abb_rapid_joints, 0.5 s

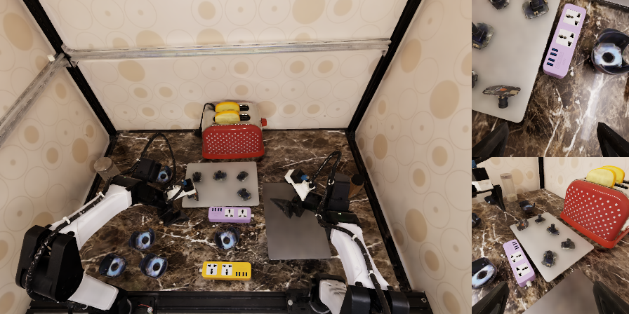R joints -9 61 32 -7 -57 -30, 294 -213 189, 59 74 -31, 78 -62 0, 86. L joints -21 90 62 -43 29 51, 292 120 114, 11 -55 -83, -97 -24 4, 92. Camera -110 -72 903, 61 0 -79, -4 -100 -3
T_ROB_R: MoveAbsJ [-9.0,60.7,32.2,-6.7,-56.6,-30.4], vmax, fine, tool0;
T_ROB_R: g_MoveTo 86.4;
T_ROB_L: MoveAbsJ [-21.0,89.7,62.0,-42.9,29.2,51.2], vmax, fine, tool0;
T_ROB_L: g_MoveTo 92.2;

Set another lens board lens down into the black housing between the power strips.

T_ROB_R: g_MoveTo 86.9;
T_ROB_L: MoveAbsJ [-11.8,102.1,66.4,-35.4,43.8,63.5], vmax, fine, tool0;
T_ROB_L: g_MoveTo 92.8;
